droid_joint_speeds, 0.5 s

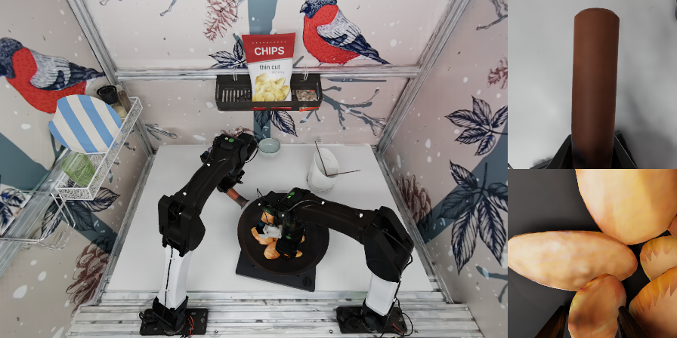R joints 48 106 80 -72 -8 -18, 188 -60 80, -22 1 -98, 89 -41 -20, 46. L joints -28 122 126 -91 -21 -80, 392 162 182, 20 29 -94, 80 -60 -2, 31. Camera -119 51 884, 64 0 -77, -1 -100 -1

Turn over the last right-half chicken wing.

[0.00, 0.00, 0.00, 0.00, 0.00, 0.00, 0.48, 0.00, 0.00, 0.00, 0.00, 0.00, 0.00, 0.73]
